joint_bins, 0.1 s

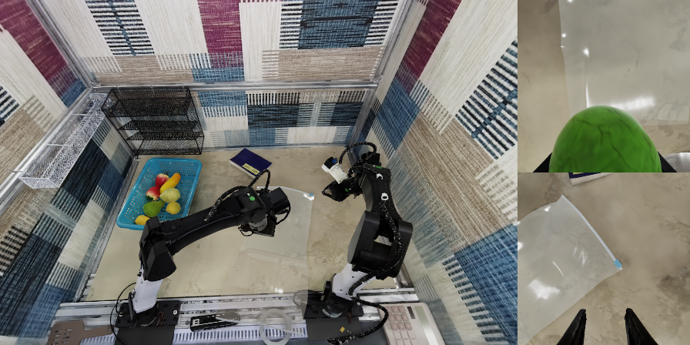R joints -21 94 76 -55 -35 -51, 363 -345 156, 42 44 -79, 60 -79 -13, 36. L joints -63 120 114 -74 -10 -48, 225 -77 142, 20 -6 -98, -25 -97 1, 62. Camera -110 -75 883, 62 -1 -79, -4 -100 -2

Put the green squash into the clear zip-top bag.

128 128 128 128 128 128 100 124 140 146 122 126 124 160
